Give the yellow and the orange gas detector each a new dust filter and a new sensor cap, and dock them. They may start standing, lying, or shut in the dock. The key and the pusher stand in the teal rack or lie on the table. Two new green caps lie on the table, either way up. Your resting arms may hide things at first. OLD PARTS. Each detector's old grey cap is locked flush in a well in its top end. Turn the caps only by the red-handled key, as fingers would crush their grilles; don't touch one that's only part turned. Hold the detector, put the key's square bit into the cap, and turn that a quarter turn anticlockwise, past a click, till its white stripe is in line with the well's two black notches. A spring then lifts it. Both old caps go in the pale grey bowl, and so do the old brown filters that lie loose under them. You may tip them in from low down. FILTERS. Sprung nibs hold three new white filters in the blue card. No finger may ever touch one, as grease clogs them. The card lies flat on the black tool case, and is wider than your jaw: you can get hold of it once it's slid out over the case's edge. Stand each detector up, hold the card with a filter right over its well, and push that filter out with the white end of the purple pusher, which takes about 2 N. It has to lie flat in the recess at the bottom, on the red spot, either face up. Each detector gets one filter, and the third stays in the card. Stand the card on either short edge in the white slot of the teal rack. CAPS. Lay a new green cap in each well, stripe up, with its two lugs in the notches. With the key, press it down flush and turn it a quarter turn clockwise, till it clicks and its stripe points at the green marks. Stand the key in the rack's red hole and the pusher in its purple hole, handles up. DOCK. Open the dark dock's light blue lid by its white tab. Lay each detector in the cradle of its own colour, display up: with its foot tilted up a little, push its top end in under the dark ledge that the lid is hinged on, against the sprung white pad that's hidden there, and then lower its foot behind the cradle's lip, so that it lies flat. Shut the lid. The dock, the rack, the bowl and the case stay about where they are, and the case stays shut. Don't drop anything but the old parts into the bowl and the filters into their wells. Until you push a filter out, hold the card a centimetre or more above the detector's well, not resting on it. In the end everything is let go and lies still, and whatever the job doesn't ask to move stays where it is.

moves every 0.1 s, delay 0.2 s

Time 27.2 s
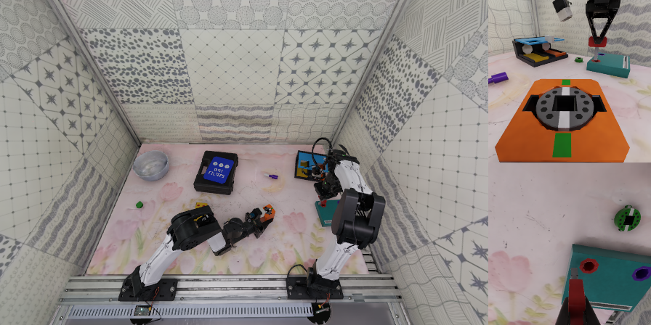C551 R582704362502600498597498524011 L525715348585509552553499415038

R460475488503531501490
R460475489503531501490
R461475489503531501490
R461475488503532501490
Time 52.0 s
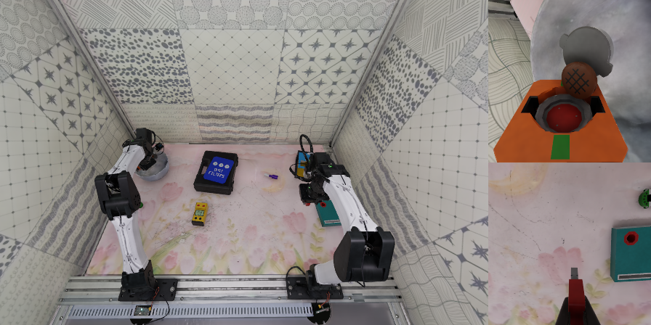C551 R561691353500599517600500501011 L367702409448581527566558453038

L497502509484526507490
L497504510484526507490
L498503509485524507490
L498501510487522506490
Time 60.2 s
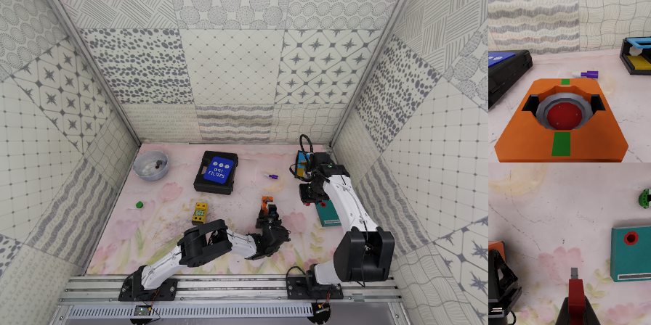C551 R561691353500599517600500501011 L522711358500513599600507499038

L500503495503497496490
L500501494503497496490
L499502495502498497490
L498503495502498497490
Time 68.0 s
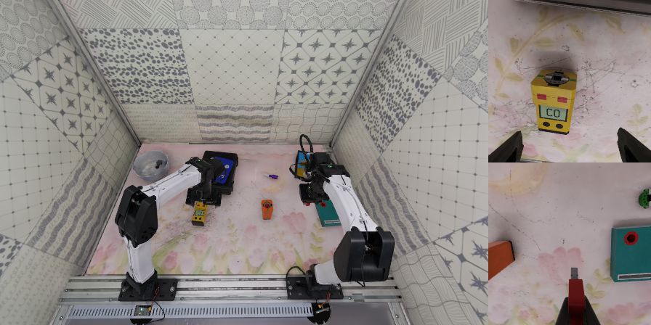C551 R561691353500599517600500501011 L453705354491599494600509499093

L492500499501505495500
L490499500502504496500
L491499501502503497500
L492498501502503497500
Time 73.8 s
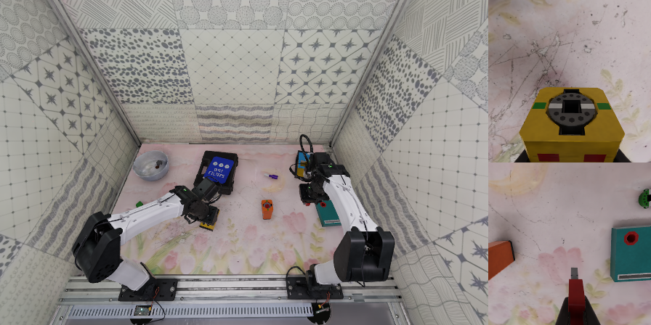C551 R561691353500599517600500501011 L463706340518597518594489466052

L548466503526511476490
L549466505527511476490
L551465505528511476490
R498499498500504501490 L553463506528511475490
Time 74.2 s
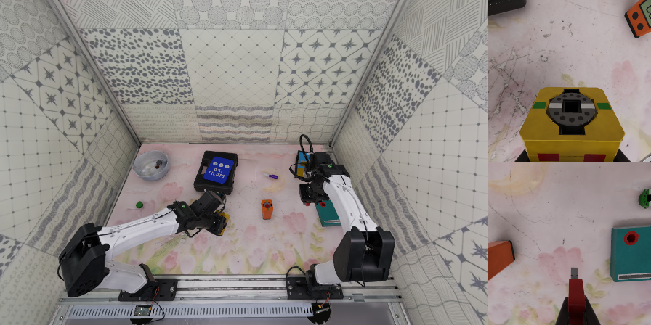C551 R561691353500599517600500501011 L474704335535589529586482452052

R497498496499508501490 L554460507529512474490
R494496493499516502490 L556458508529512473490
R492495489498521503490 L557458508529512473490
R490493487498525503490 L559460509529512473490
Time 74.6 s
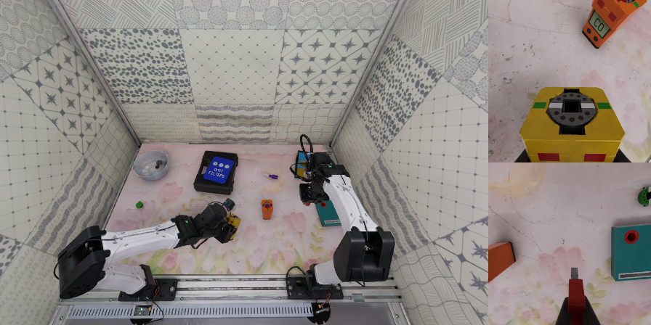C551 R561691353500599516600500497011 L485704331551577538576481438052

R491491486498528503490 L558463508528511474490
R492489486499529502490 L557463508528511473490
R493488486499530502490 L558459508527511472490
R493487487499530502490 L558457508527511472490
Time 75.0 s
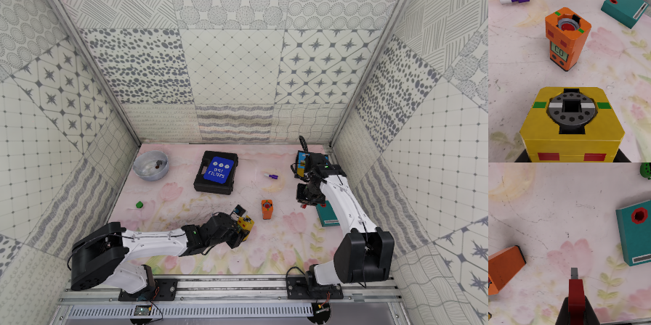C551 R558690350500599513597503476011 L499705329566563542564483426052

R493486488500530502490 L557455507527511471490
R493486488500530502490 L558452504527512471490
R493486487500530502490 L559448503527513469490
R497488490500522501490 L548441504523510471490
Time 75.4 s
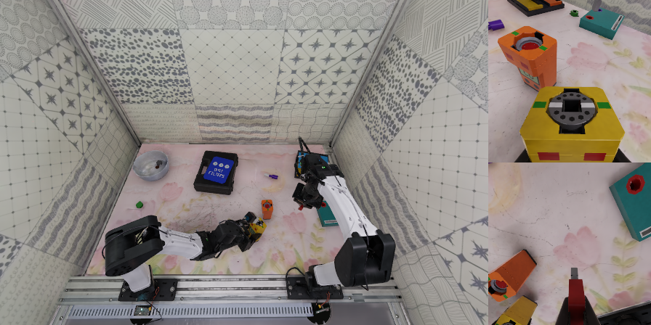C551 R554689347500599510587505451011 L511710330576549544555489417052

R496489490500522501490 L544447503521510473490
R495489490499524501490 L542454502521510474490
R493488488499526501490 L539468502518509476490
R492487487499528501490 L531480501515507479490
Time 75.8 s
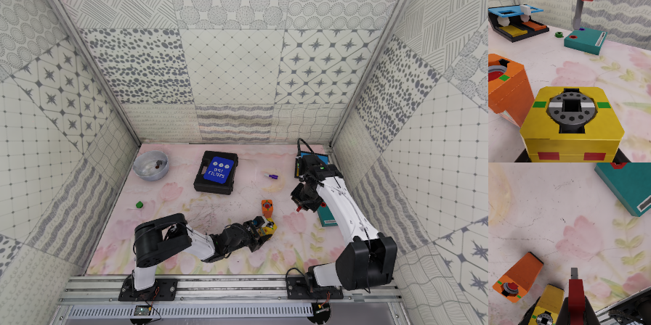C551 R552687344500600508573506432011 L523710330584533542546495412052

R488488484499529501490 L521486501512506483490
R484488481498529501490 L516497501509505487490
R480490481498524501490 L510497499507504491490
R479492482498519500490 L506496498505503494490
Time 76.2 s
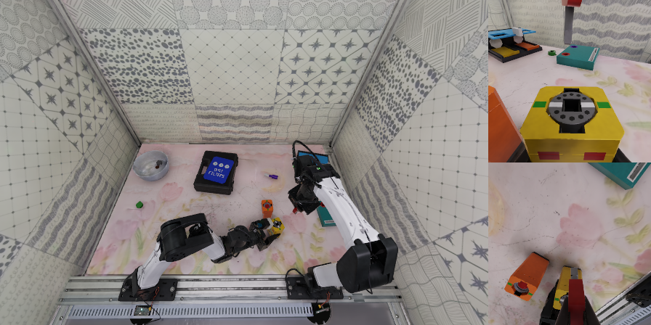C551 R548686341499600506555505417011 L531712332589517541542498409052

R481494484498513499490 L503500497503503497490
R483495486498509499490 L503504498503503498490
R491495491499507499490 L503504498503503498490
R492496492499505499490 L503504498502503499490
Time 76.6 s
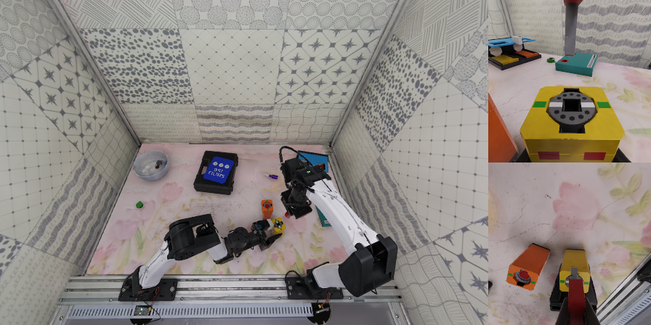C551 R540685336499600503543503410011 L532712332591511541541499409052

R492497493498504498490 L502504497501503501490
R491497492498502498490 L502504497501503501490
R494497494498502498490 L502504497501503501490
R496499494498502498490 L502504497501503501490
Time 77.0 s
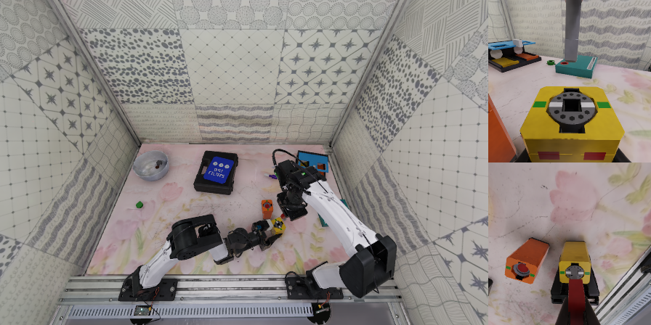C551 R536685334499600503540503408011 L533712332591509541541499409052

R496500494498502498490 L501504497501503501490
R495502494 L501504497
R495503494 L501504497
R497503495 L501503498
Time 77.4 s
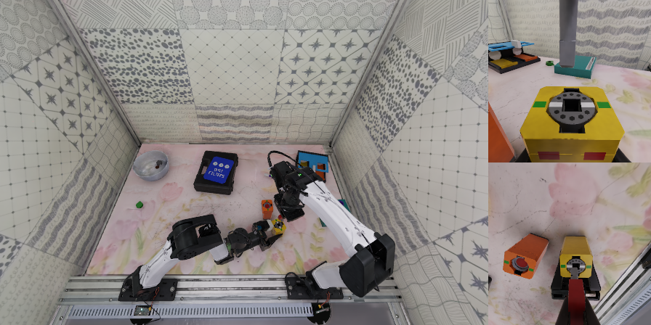C551 R534684333499600502539503408011 L533712332591508540540500408052

R499503496 L500503499
R501503497 L499504499
R501503498 L499503499
R501503498 L499503499
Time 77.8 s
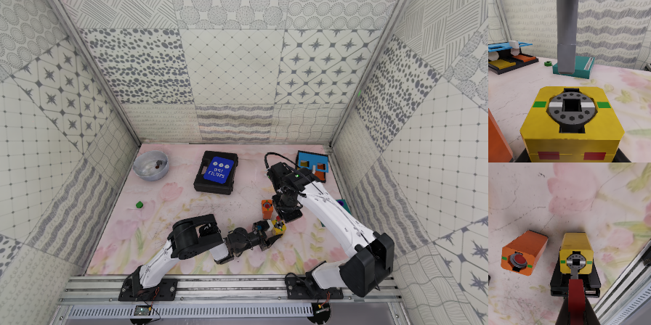C551 R532685332499600502539502408011 L533712332592508539539500408052

R502502498 L499503500
R502501498 L499503500
R503501498 L499503500
R503501498 L499503500
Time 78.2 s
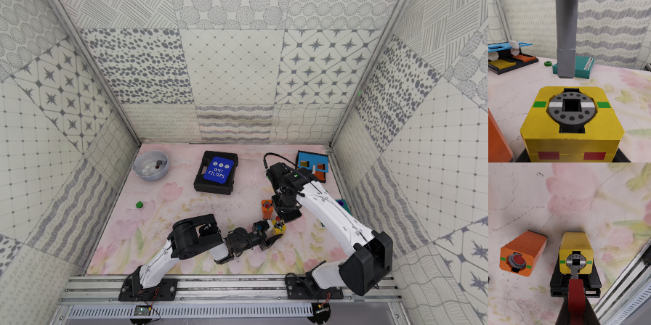C551 R532685332500600501538502408011 L533712332592508539539500408052

R503500498 L499503500
R502500499 L499503500
L499503500
L499503500
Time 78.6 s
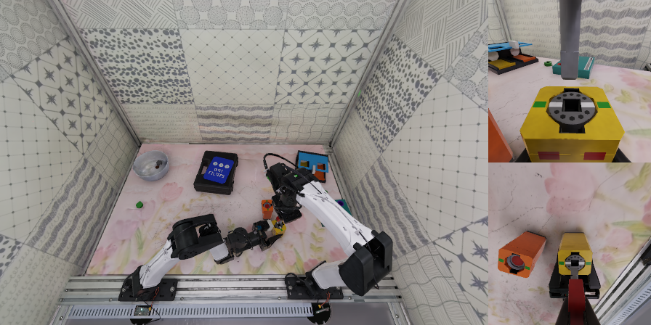C551 R532685332500600501538501408011 L533712332592508539539500408052

L499503500
L499503500
R499503500 L500503499
R498506500 L499503500
R497507500 L499503500
R496507502 L500503500
R495508503 L499503500
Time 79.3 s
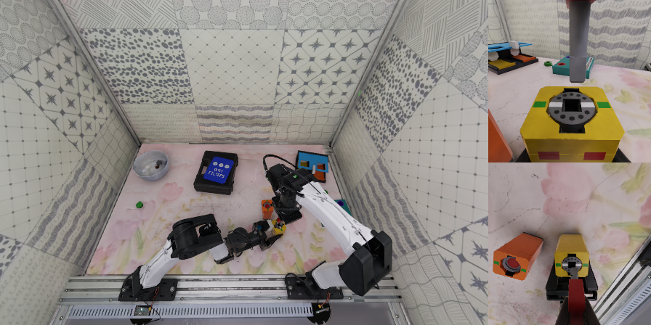C551 R533686331502600500538499408011 L533712332592508539539500408052

R495508504503500502490 L499503500
R495505504503500502490 L500503500
R496501505503500502490 L499503500
R496499505503500502490 L500503500
